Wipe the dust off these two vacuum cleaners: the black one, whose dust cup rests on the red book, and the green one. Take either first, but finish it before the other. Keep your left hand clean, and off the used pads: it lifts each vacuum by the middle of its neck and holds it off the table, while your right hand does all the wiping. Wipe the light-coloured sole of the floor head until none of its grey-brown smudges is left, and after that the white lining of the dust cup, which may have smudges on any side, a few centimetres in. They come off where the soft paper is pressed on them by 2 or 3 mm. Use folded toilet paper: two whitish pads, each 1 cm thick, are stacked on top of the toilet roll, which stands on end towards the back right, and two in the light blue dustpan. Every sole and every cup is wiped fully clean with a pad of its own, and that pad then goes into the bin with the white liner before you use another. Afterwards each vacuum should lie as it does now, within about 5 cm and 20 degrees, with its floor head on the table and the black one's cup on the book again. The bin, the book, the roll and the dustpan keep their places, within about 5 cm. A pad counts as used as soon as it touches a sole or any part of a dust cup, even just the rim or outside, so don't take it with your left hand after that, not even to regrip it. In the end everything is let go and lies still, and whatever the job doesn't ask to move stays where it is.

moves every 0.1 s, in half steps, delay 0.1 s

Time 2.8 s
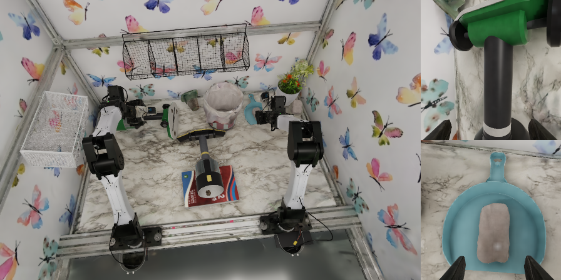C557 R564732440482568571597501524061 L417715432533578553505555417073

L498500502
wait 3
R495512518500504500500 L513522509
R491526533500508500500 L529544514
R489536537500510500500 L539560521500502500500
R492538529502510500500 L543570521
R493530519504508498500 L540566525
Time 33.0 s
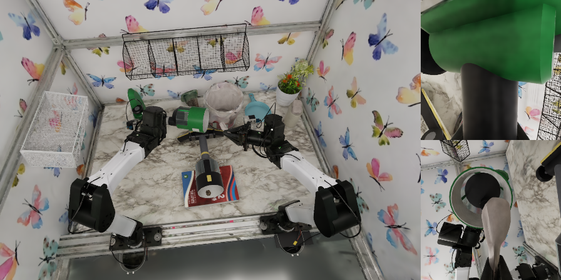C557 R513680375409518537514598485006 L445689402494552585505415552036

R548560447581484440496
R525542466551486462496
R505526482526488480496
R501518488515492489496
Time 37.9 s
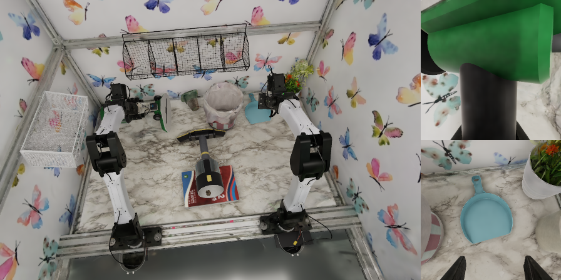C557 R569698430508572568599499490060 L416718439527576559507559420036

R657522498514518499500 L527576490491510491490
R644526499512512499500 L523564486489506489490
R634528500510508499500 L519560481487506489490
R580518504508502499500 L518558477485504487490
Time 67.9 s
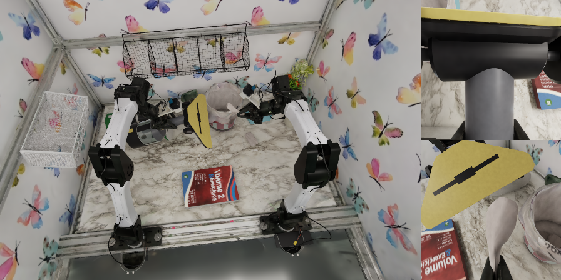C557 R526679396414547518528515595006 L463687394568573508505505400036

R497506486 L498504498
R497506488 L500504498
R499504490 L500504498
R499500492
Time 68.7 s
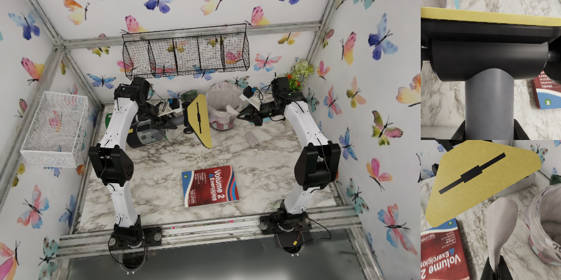C557 R526679394413547516526516595006 L462687394568573507505505400036

hold
R494506524498516494496
R491510545495532488496
R486516583494556477496 L496502500492476493490
R487518615494578469496 L494500500485452485490
R491522646495594464496 L494490500484434477490
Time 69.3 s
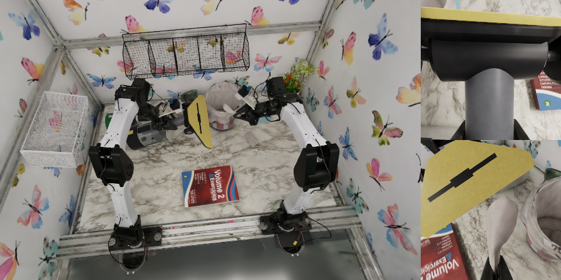C557 R522682398418552523537518591006 L462691393567574506510499401036

R496522666497604462496 L495454510494424471490
R500522687499610462496 L494428524504418470490
R506530689497612462496 L491424533506416468490
R516560656494592467496 L489432539502414468490
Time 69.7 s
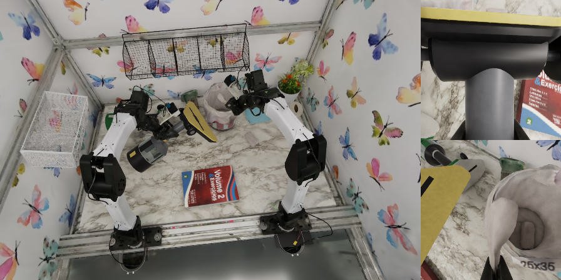C557 R515684417444567548571510569006 L462695388569570519543482412036

R525590618492572473496 L487444541500412470490
R532612575488548479496 L483448545500412472490
R525608562489532483496 L481444545502410472490
R520566548497522490540 L480436547506410470490
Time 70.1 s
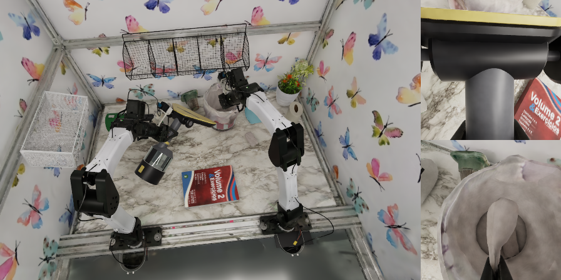C557 R514698432467576556588504547006 L460695388565566538571465439036

R515526539504516494540 L478430549510408471490
R513498535510514497540 L472426550510408471490
R514490533510512497517 L468424552512406469490
R516462525514512499509 L464424551514404469490
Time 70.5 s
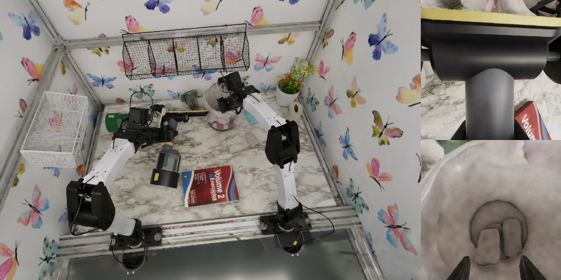C557 R514705433471580553590503544055 L459696387553566553584452475036

R519434515516510501500 L460424549515402467490
R529404484520508503500 L456422549517402465490
R541374455522506506500 L450418550519402465490
R570398417524504506500 L444416550521400463490
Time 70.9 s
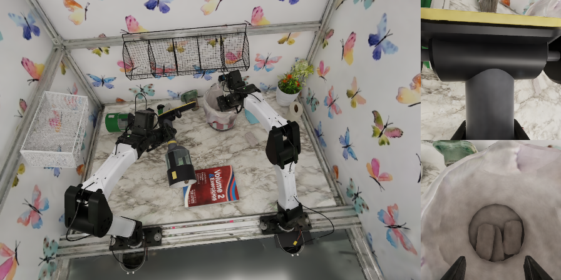C557 R515700432471578556590502543060 L456697388537568563581443515036

R592444395522502506500 L442414550523400462490
R604524400516502503500 L440410548525400460490
R596570427516500503500 L436408547527400458490
R582598456518496503500 L430406549531400458490
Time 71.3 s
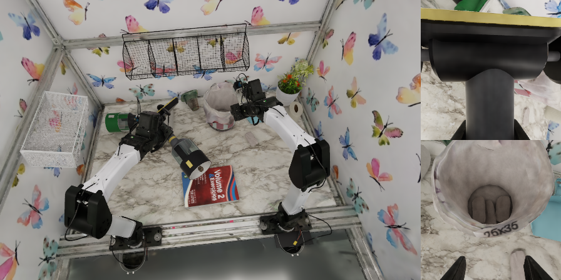C557 R530695412471574560591502541060 L452697389519569570559435548036

R572606471520494503500 L426404551533402456490
R567602487524494506500 L424402552539410459490
R563598495528494506500 L426406555541416461490
R556592504528494504500 L440412548540436475490
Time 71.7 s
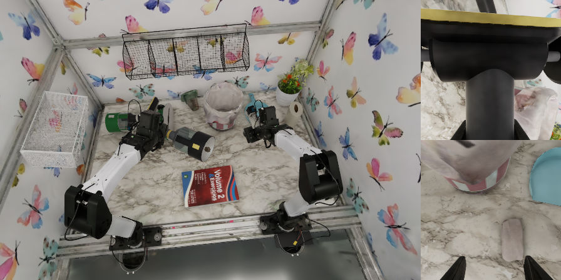C557 R545720401471576558591504541060 L446695391504568573525428565036

R551588512528492504500 L450414546539452487490
R528546524528492502500 L459414543538466495490
R512516529522494502500 L465414543538472499490
R498486530522494502500 L467414542536474501490
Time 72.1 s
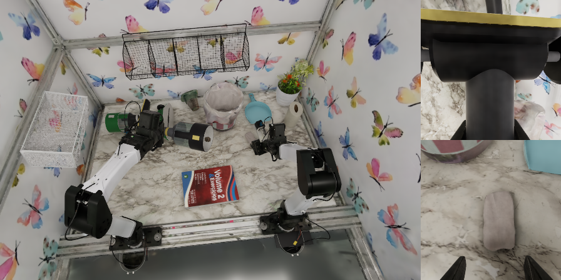C557 R553736398469573561591504542060 L444695391499568574510427567036

R496482526518496501500 L467414542536476503490
R499492516510498499500 L469418540536478503490
R501498510506500498500 L473434534530482502490
R502502506 L478454524524486504490
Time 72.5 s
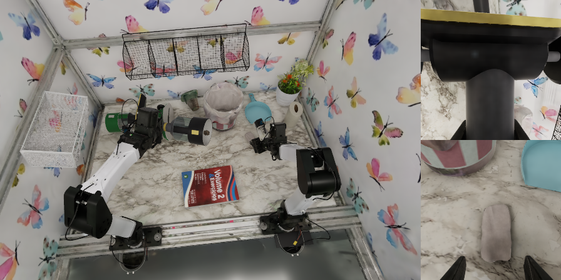C557 R553733401467568566590501544060 L442690395495562578506422562036

R502504502 L485466515516490503490
R502506498 L489476509512492503490
R502506498 L494484504508496501490
R502506496 L498490502
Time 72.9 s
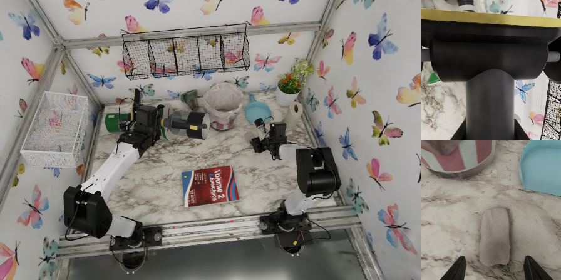C557 R553733402467567567590501544060 L440686397490556582504418557036

R502504498 L502494498
R504502498 L502498496
L502500496
L502498496
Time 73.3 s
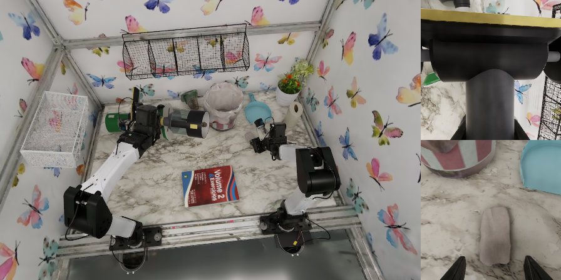C557 R553733401467567566590501544060 L440685398490555583504417555036

L502498496
L502498496
hold
L502504498
L502506498
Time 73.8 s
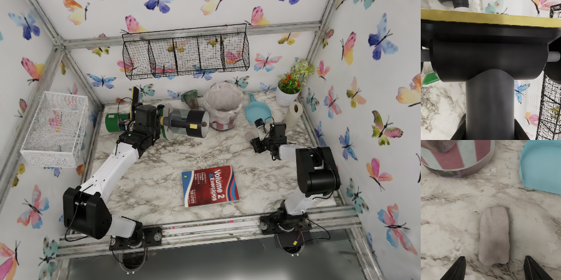C557 R553733401468567567590500543060 L439684397490554583504416555036

L502506498
L502506498
R493516514500500500495 L502506498
R488530527500502500495 L502506498
R487540533 L500506498
R487528539 L500506498
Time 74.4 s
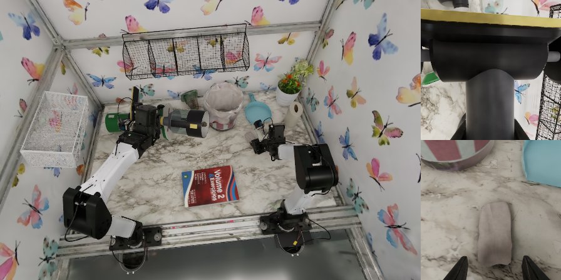C557 R553739401468570564590501543056 L439684397490554583504416555036

R489510543512502503500 L500506498
R491502543514502503500 L502504498
R491496533512502503500 L502506498
R494496522508502503500 L500506498
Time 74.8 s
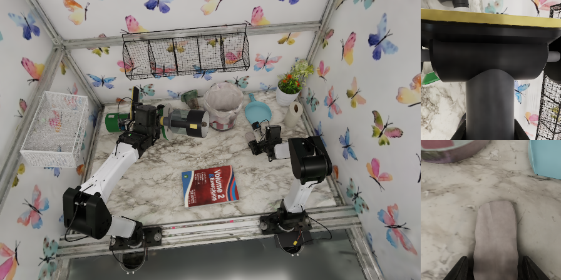C557 R552744404469569565590500543055 L440684397490554583504416555036

R495498514 L500506498
R495498512 L500504498
R495498512 L500504498
R495498510 L500504498
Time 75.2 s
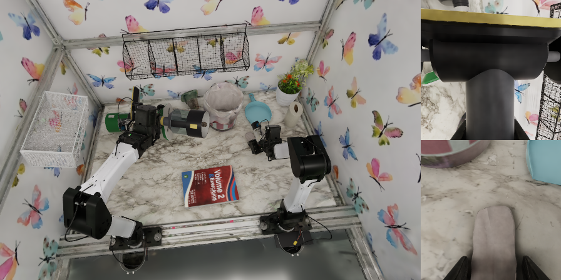C557 R551744406469568566590500543055 L440684397490554583504416555036

R495498508500502502460 L498504498
R498498506500500502460 L498504500
R500498506500502500464
R502498504500500500484
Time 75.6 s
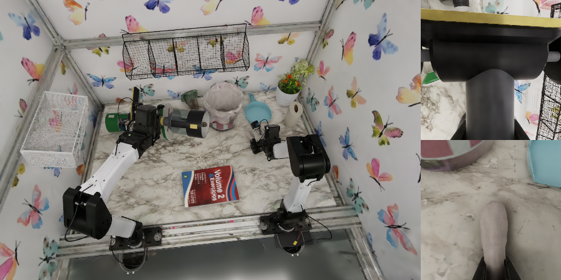C557 R551744406468567567590500543012 L440684397490554583504417555036

R502498502500500500494
hold
hold
hold
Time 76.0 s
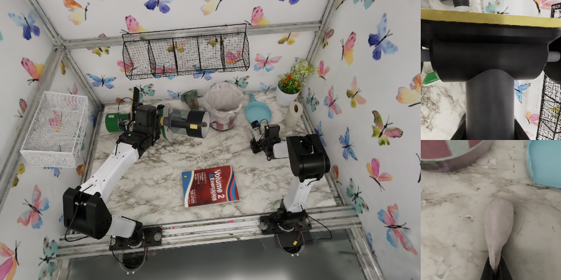C557 R551744407468568567591500543006 L440685397490555583504417555036

R502472496
R502444494
R491412481506494506496
R480384476513486513496
R455372453524470526496
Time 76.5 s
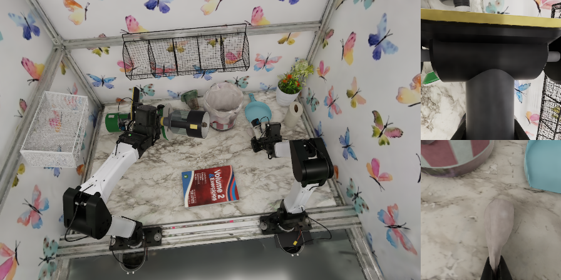C557 R550737405467567567590501543006 L440685397490555583504417555036

R433376431529456538496
R416380411533444547496
R407382403536438551496
R407374409540438551496
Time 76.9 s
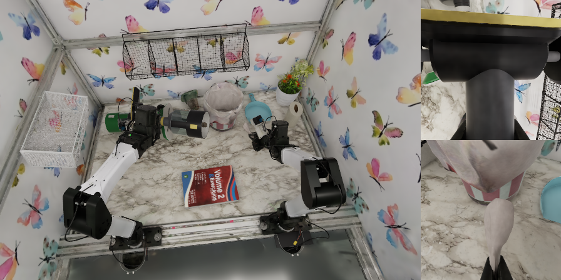C557 R542717397445550567580508559006 L440685397490555583504417555036

R408366411544438551496
R420378422541446547496
R429394428535452541496
R454428448524466528496
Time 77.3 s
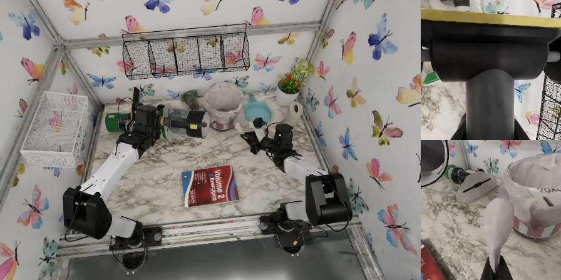C557 R530701387421523557560513579006 L440685397490555583504417555036

R475452464517480517496
R488470475511488509496
R494482479510492505496
R493488481508494503496
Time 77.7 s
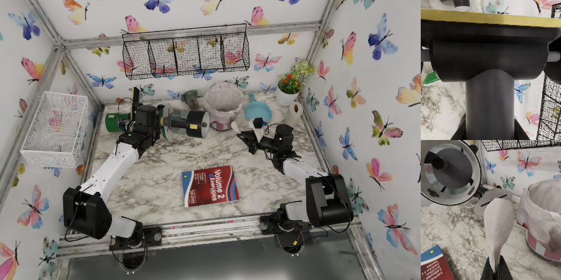C557 R526695383414513550551512585006 L440685397490555583504417555036

R495490484508496503496
R497492486506496502496
R499494492
hold
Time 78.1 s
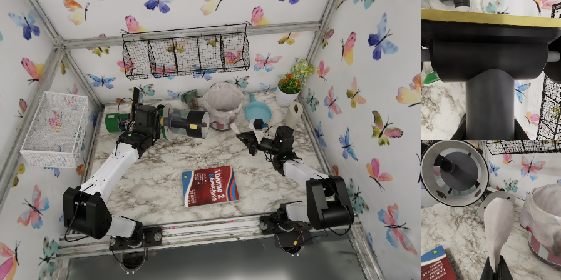C557 R525693381413510549550511586006 L440685397490555583504417555036

hold
hold
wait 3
R494496504519496491496
R487492507539492483496
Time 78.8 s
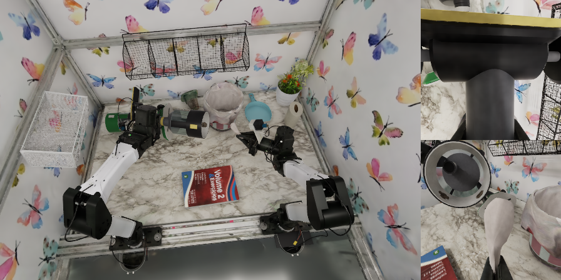C557 R525693381413509548549510587006 L440685397490555583504417555036

R475482512576484470496
R466476520605478458496
R460464525626474451496
R460452527640474448496
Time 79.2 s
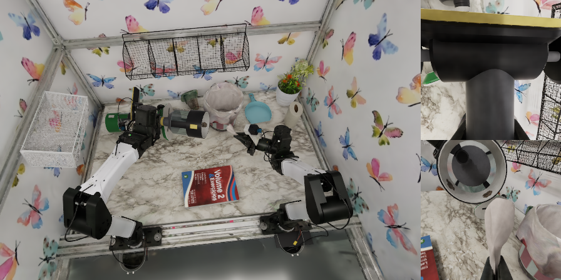C557 R522693382410508543540476588006 L440685397490555583504417555036

R458450525646472447496
R458458523647472445496
R458466523645472443496
R458478521641472442496
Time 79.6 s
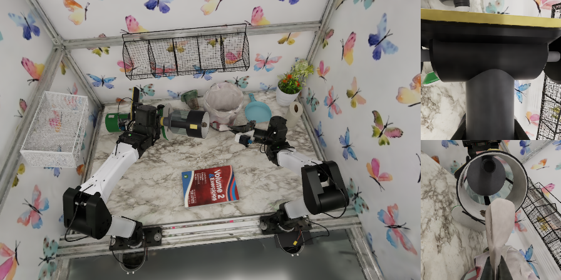C557 R516685386406504534516416552006 L440685397490555583504417555036

R458490519626474445496
R461500517612476450496
R435518515575484464496
R411530515544490475496
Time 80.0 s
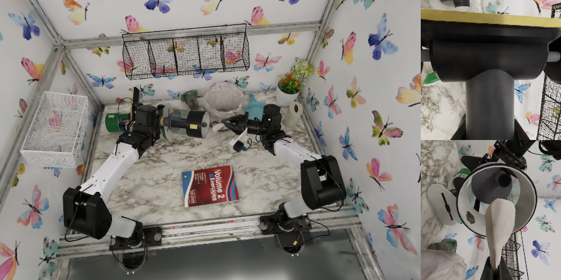C557 R509679389404508526490401492006 L440685397490555583504417555036

R406540503519498485496
R418536498509504491496
R458518497506510494496
R484516493504508496496 L502496502
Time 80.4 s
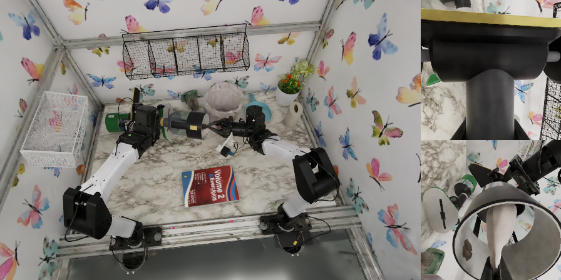C557 R495683386403512522483404479006 L439686397490556582506418556036

R505518492500506496496 L502492504
R513512491 L502492504
R514498501 L502492504
R515494513 L500492504
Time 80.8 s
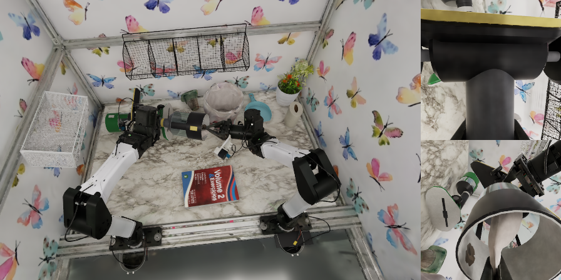C557 R495685385404513525482404479006 L440686397491556582506418557036

R510494523490498501496 L500492504
R506492533478500504496 L500492504
R497494520437504513496 L500492504
R492506503400508523496 L498496502
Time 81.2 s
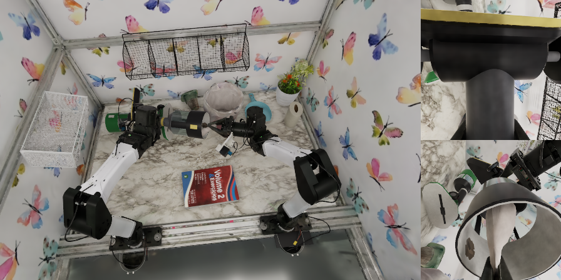C557 R496682388404511525484403482006 L440685397491555583503417555036

R493512491370512528496
R491510485353514533496
R491512483343516536496
R491510481337518538496
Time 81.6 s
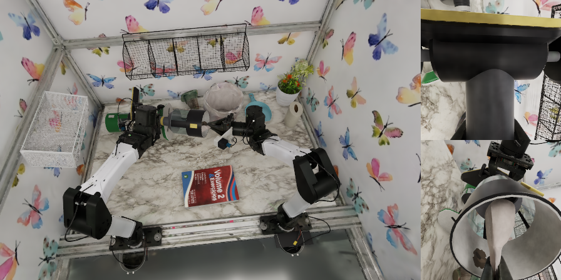C557 R496683387404511524498407537006 L440685397490554583502416555036

R495504486337520538496
R495500490337522538496
R497498492337522538496
R494500494337522538496
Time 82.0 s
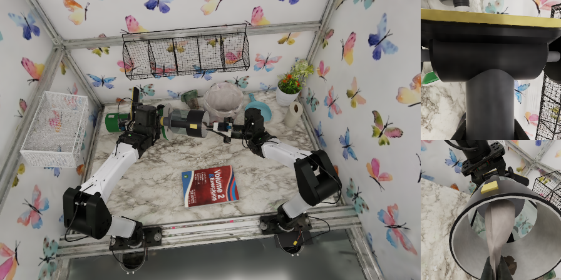C557 R494683383403511523517460590006 L440685397490554583503416555036

R496500496337522536496
R496500496337522536496
R496500496337522536496
R496498496337522536496
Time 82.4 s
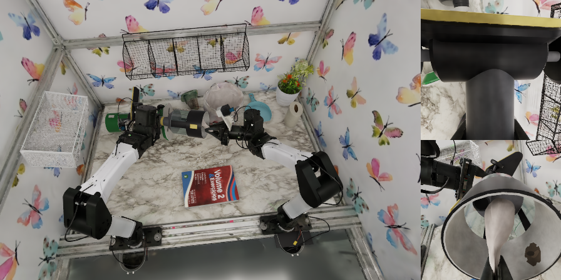C557 R493682381403511524526537589006 L440685397490554583504416555036

R494500494337522536496
R494500494337524536496
R495498492337524536496
R497498492339524536496
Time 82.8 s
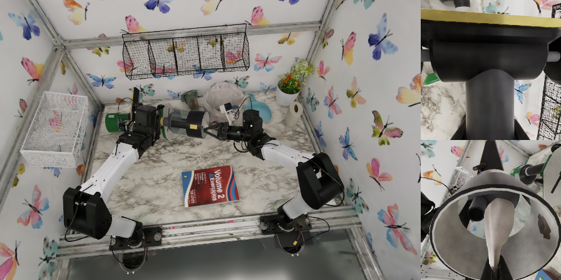C557 R492681380404511524521588543006 L440685397490555583504417555036

R497498492351522533496
R496500494365520530496
R505512516404516521496
R513526537439512513496
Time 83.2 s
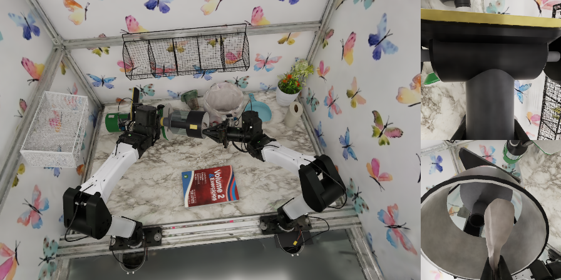C557 R491680378404512524503594466006 L439685397490555583504417555036

R519524536467508506496
R522522528484506503496
R521510514492502499496
R525510512 L502494500
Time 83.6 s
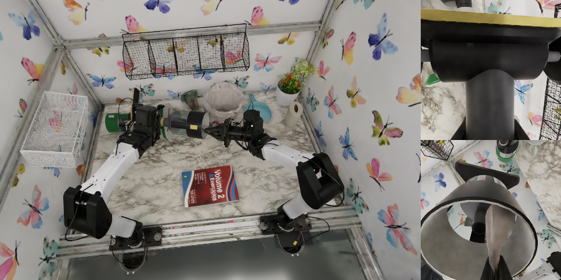C557 R493681380404512524498586449006 L439686397490555583504417556036

R523498492 L502494500
R522488472498506498496 L500494500
R548482451504506494496 L500494500
R572476443511504491496 L500494500
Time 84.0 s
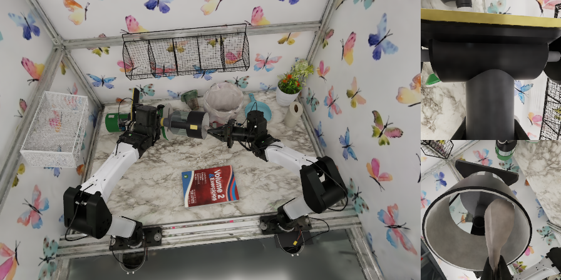C557 R496680377404512524498585448006 L439686397490556583504417556036

R584498448542500471496 L500494500
R582526452572494451496 L500494500
R576556450593488433496 L500494500
R578576446606486422496 L500494500
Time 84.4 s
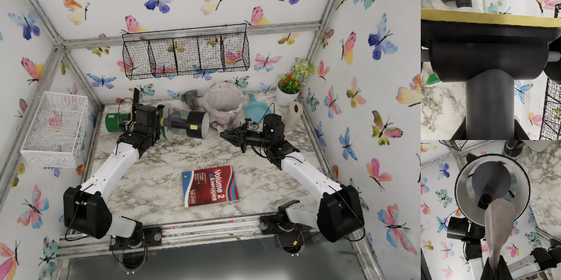C557 R509675369406515529506595471006 L439686397490556583504417556036

R570574451598486427496 L500494500
R561566460585488436496 L500494500
R538550481554492454496 L500494500
R523540494530496470496 L500494500
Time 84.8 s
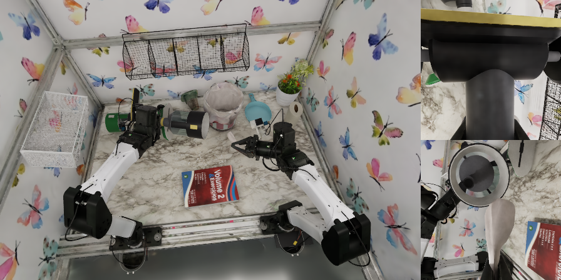C557 R519681361411528535535592517006 L439686397490556583504417556036

R510528503513498481496 L502494500
R508522505507500488496 L500494500
R508516505503502490496 L500494500
R506514504503502492496 L500494500
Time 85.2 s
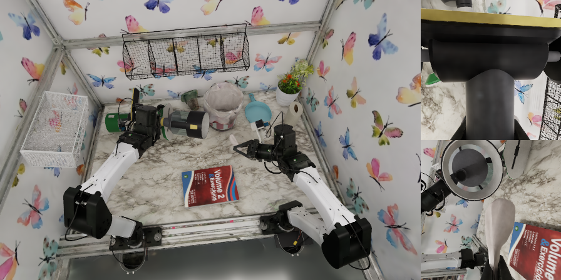C557 R520684360412532536542587526006 L439686397490555583504417556036

R506510504 L500494500
R504506504
R502504504
hold
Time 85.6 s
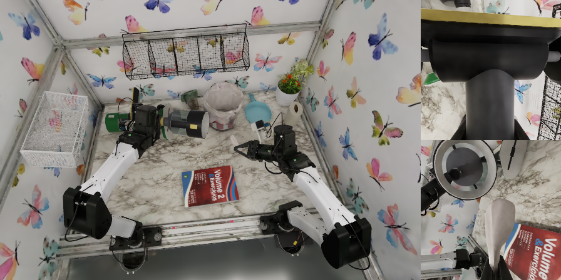C557 R521685360413534537545585527006 L439685397490555583504417555036

hold
hold
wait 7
R498496532505502486496 L517512465491514509490
R495494564512502471496 L533522432483528519490
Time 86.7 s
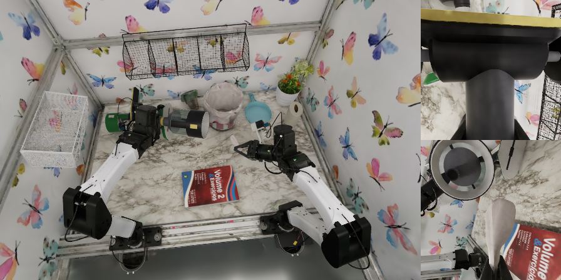C557 R521686361414535537546585526006 L439685397490555583504417555036

R494486608522504451496 L552540398472546528490
R494488632531504438496 L566568375461558537490
R497494642535504428496 L572598375450564546490
R501498646536504424496 L573618385444566552490
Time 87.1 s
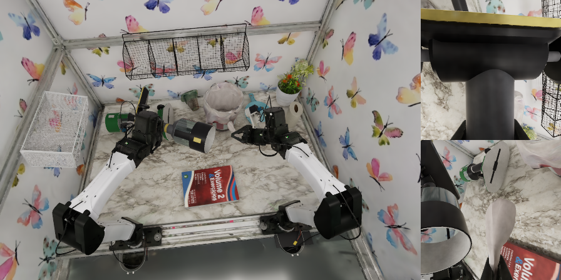C557 R519685379424549542563571530006 L448681385502556583522419554036

R505506649534506422496 L575624403444568554490
R507512649530506424496 L575622415446568554490
R509514647528506426496 L579620440446568554490
R511514647525506430496 L585612458448570552490
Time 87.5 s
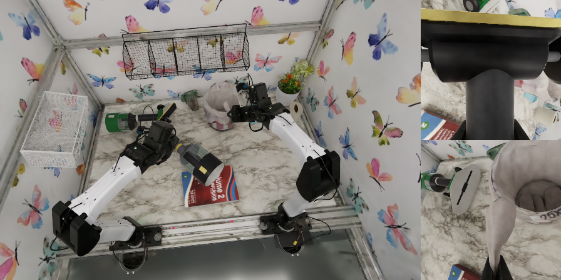C557 R517684405445565553583540538006 L462691373514572568556438555036

R511518647523504436496 L590600483452570551490
R509522645521504439496 L593596493452572549490
R504558605507502454496 L593598511452572547490
R501592562496500468496 L593604521450574546490
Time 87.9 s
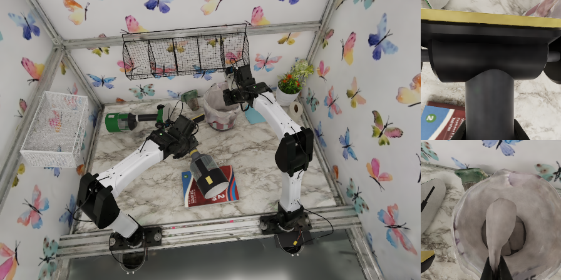C557 R517687431466570563592510539006 L479701376518585550582459540036

R500608524488500477496 L561614517455560541490
R495596518487498485496 L530622506461546537490
R493566512493498489540 L493624485466530530490
R493540508496498494540 L477620480470518526490
